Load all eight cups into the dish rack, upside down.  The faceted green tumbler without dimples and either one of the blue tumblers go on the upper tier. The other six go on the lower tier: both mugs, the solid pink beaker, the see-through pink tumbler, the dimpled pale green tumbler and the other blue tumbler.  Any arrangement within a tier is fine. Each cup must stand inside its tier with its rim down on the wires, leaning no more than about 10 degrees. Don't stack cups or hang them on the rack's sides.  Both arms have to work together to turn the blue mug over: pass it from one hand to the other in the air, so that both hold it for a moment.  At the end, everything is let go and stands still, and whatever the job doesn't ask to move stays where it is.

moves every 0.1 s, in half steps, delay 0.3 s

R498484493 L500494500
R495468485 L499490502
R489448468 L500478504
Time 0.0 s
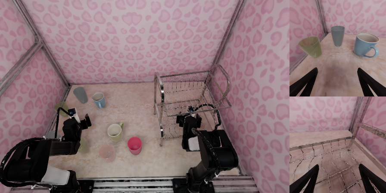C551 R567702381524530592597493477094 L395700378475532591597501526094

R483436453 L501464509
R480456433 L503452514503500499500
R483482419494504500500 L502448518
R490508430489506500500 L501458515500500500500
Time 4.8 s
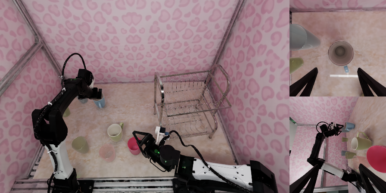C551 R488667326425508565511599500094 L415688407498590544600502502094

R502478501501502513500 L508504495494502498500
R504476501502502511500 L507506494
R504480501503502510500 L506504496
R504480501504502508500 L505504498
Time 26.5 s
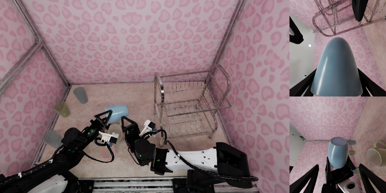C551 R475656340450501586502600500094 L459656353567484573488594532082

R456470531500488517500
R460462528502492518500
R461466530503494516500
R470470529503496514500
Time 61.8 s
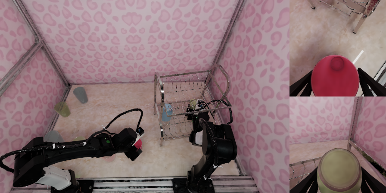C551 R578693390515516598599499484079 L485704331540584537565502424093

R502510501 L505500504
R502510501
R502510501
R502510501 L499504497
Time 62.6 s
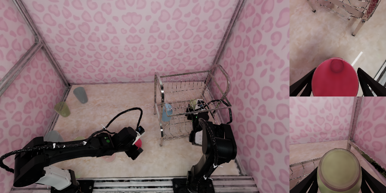C551 R578693391517516597599499483079 L487703332543583537565500424093

R499510497 L496504499
R501510498 L496504499
R499510497497500501514 L496504499499500502460
R501508498497500501513 L496504499499500502460
R501508498497500501512 L496504499499500502460
R499508497 L496504499499500502460
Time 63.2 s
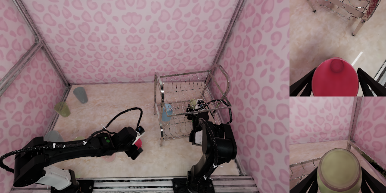C551 R578693391517516597599499483079 L487703332543583537565500424085

R499508497 L496504499499500502460
R499508497 L496504499
R499494487 L496498499
R496480477 L498494499
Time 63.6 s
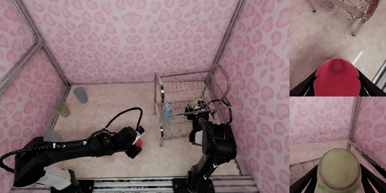C551 R578694391517516597599499483090 L487704332543583537565500424077

R491474450 L498476499498500499490
R488470425 L497460501499498497490
R483484408 L496438505497494490490
R484496406 L497418507498488482490
R486504418 L502408511500488477490
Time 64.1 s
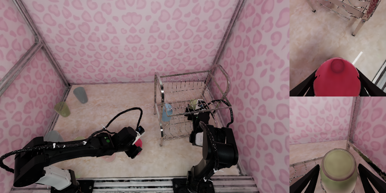C551 R577691387517516597599499483090 L486704332543583536565500424077

R485508420493500502500 L505406515499484468490
R485512420490498503500 L503414516497480463490
R486512424488500504500 L499424515497478458490
R489512434483500504500 L499430515495478456490
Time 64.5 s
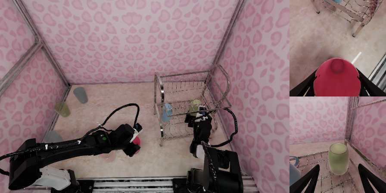C551 R575687374517514598599499483090 L484698333544582537567497426077

R489516445479500505500 L499440515495478456490
R489526449472500507500 L503440516496478454490
R489522449470500506500 L506438517499480451490
R491508450472500507500 L508432518500480449490
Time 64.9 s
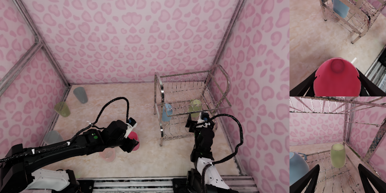C551 R573680362518510598598499482090 L481690336551576540575484435077

R491494445474500505500 L507428522500480449490
R488490440472500507500 L507426522501480447490
R471498436474498518500 L505424521501480447490
R453508431476496529500 L503426520503480448490
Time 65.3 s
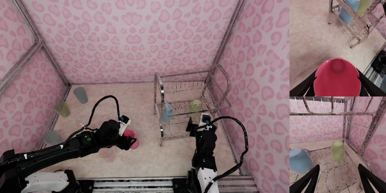C551 R572677356518516597598500482090 L479688337557570544577472443077

R439524441482494542500 L504422523503480448490
R442532450485496550500 L502422522503482446490
R451536466488500553500 L500420522503482446490
R456528475494504555500 L499418521503482446490
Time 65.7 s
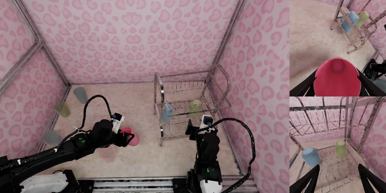C551 R566671347512522597599507486090 L477685340563560549577457453077

R457514484498504557500 L499416521504482444490
R455506489500506556500 L496414522504482444490
R449502498500506558500 L494416521506482445490
R441498503500506558500 L494414521506484445490
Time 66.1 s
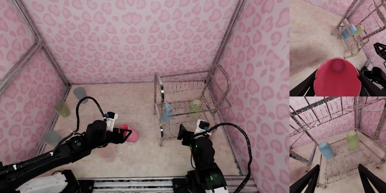C551 R554674342498528596595531493090 L474681342567550555573443463077

R437494508499508553500 L492414521507484447490
R434486510502508552500 L493414519508486450490
R448480508505510544500 L494418515508488456490
R448474506507512545500 L493420512510490457490
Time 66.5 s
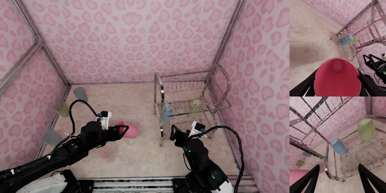C551 R541674341484528595584555497090 L471678345569539561565429473077

R443470504507510543500 L491422514509490459490
R432468500505506543500 L489424513509490459490
R430462499505504544500 L489424511509490459490
R430450499505504549500 L488422510510490457490
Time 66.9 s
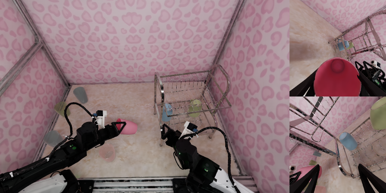C551 R529674341477527594572570498090 L469674347569531566556420479077

R432442498507504550500 L488422510512490457490
R428438499504502551500 L483420511512490457490
R428440499504500551500 L483420511512490457490
R430442499503498548500 L481420510512490457490
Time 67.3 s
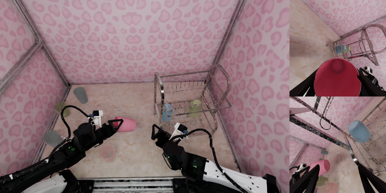C551 R515672339470524592560580499090 L466672349568524570548414484077

R428444499501498548500 L480420507512490457490
R423444499501496549500 L478420507512490456490
R426444498499494547500 L478420507514490458490
R429446501499494547500 L479420505514490458490
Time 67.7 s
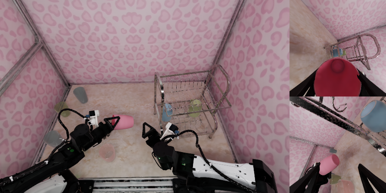C551 R502668339464518591544590500090 L463669351566517573537408487077

R434448501501494543500 L480422503515492461490
R440454501501492537500 L480424503513492464490
R449460498501492530500 L482428502514494469490
R460462498501492526500 L485430501515494471490
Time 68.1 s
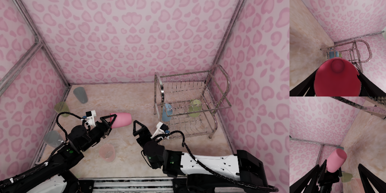C551 R490663339458513590527596499090 L461666352564509576526404490077

R465466497502492522500 L488436498516496474490
R468472499501492520500 L488440498515496478490
R471478498503492516500 L490440498515496478490
R474480496501492513500 L490438498516496480490
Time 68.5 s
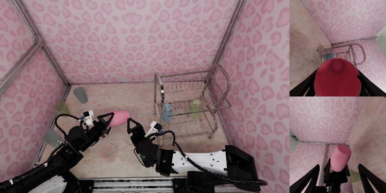C551 R482660340455507589513599499090 L459664353562504578518402491077

R475478497502492511500 L490440498516496480490
R477478498502492511500 L490442498516496480490
R477480498502492511500 L488442498516496480490
R484484498502494507500 L490442498515498482490
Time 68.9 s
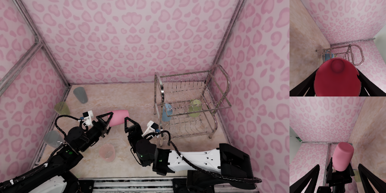C551 R478659340453505588507600498090 L458663353561502579515402491077

R488486498502496505500 L491444496515498484490
R494484498503496503500 L493444495515498484490
R494486498 L496444494516500485490
R495488496 L496446494514500486490
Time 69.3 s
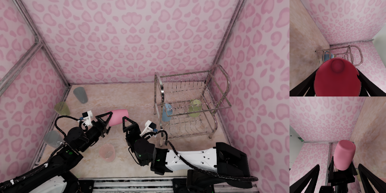C551 R476658340452503588504600498090 L457663353560501580513401491077

R495488496 L497452497513500488490
R496490499 L499462497510500491490
R499492497 L500474500507500494490
R499494497 L500482500
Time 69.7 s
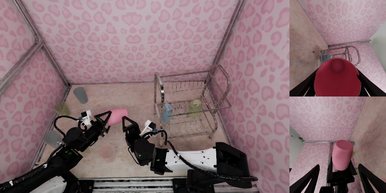C551 R476657340452503587503600498090 L457660353560497580510401489077

R500496500 L500488500
R502496501 L502490501
L502490501
L500492500
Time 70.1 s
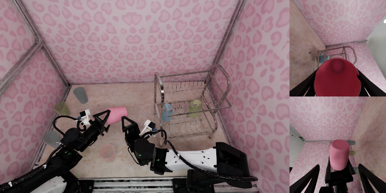C551 R475657340451502587503600499090 L457657352560493580507401486077

hold
hold
L500506500
L502506501
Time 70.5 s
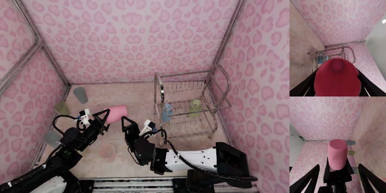C551 R475657340450502587503600499090 L457655353560491579506401485077

L502506501
L500506500
L499506502
L499506502
L502506501
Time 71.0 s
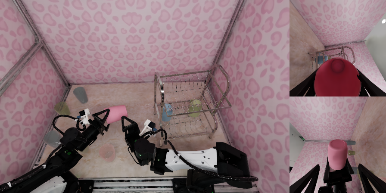C551 R475656340450502587503600500090 L457655353560491580506401484077

L502506501
R485500524 L502504501
R472498547499500504500 L500504500
R460498562 L500504500
R464508544 L500504500
R466512532497494501500 L500504500
R470508529 L500504500
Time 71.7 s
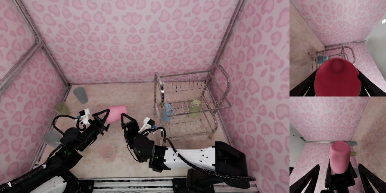C551 R473654346452501588501600500090 L457655353560491580506401485077

R471508532 L500504500
R474510531
R476512523
R480512520
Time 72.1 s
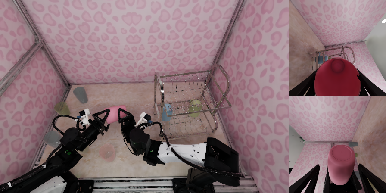C551 R469654351451501587501600500090 L457655353560492580506401485077

R482510519
R482510519
R481510521
R483512517
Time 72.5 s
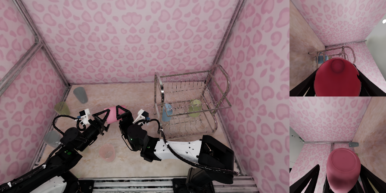C551 R467655354450501587501600500090 L457656353560492580507401485077

R487512512
R491512507
R492512505
R492512505
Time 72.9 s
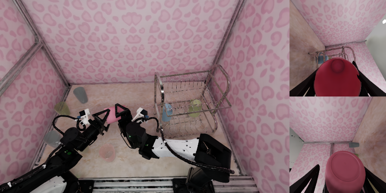C551 R466654356450501586501600499090 L457656353560492580507401485077

R493510506
R497506503
hold
hold
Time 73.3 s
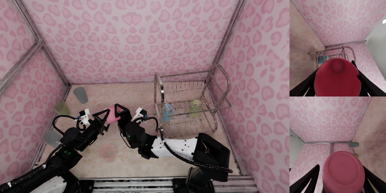C551 R465656356449502586501600499090 L457656353560492580507401485077

hold
hold
hold
R500500500501500498460
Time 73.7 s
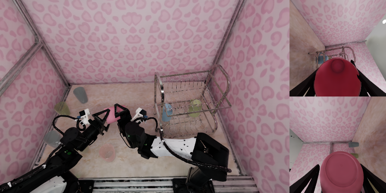C551 R465656357450501586500600498090 L456656353560492580507401485077

R500500500501500498460
R500498500500500500460
R500498500500500500460 L502504501
R500498500500500500460
hold
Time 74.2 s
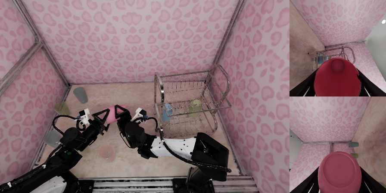C551 R465656357450502586501600498074 L456655353560492580506401485077

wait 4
L500502500500500500517
L500502500500500500517
L501502498500500500515
hold
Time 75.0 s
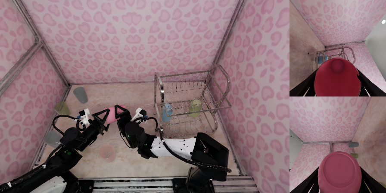C551 R465656357450502586501600498073 L456655353560492580506401485077

R503506499
R502506501
R502506501 L493498491
R503504499 L486500482
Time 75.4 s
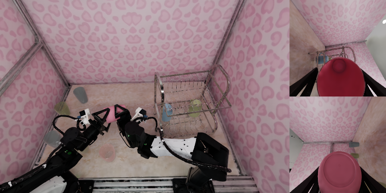C551 R465655357450501586500600499073 L457656353560492580507401485093

R501504498 L473504464
R501506498 L466516453
R511496476504498489490 L461528462493498512500
R521488455510498478490 L460536476490496520500
R541484436517498466490 L469538508488494532500
